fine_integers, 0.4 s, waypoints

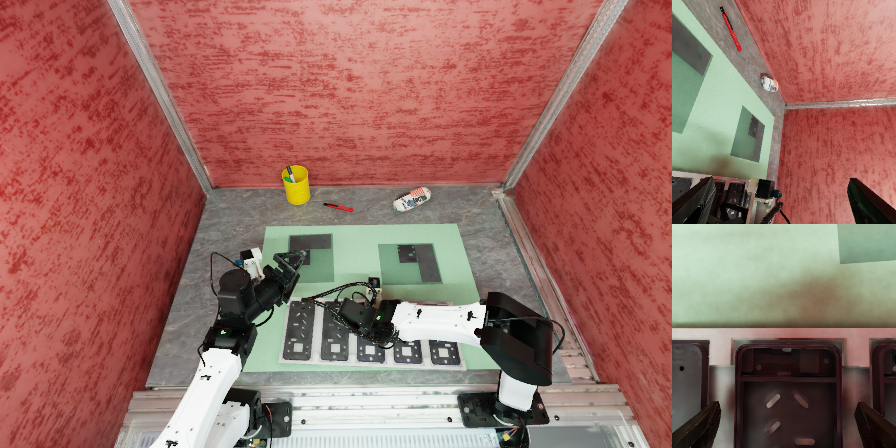R 230 -8 27, 47 -2 -88, -8 -100 -2, 92. L 297 176 221, 75 -62 -24, 9 -26 96, 94. Camera -86 87 883, 61 -1 -79, -4 -100 -2
23049,-847,2674,30424,-1259,7592,9188,29727,17592,22077,17451,6716,7217,9390

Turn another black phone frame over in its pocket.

23005,-941,2287,30347,-1218,7500,7396,29717,17592,22071,17454,6709,7212,9438
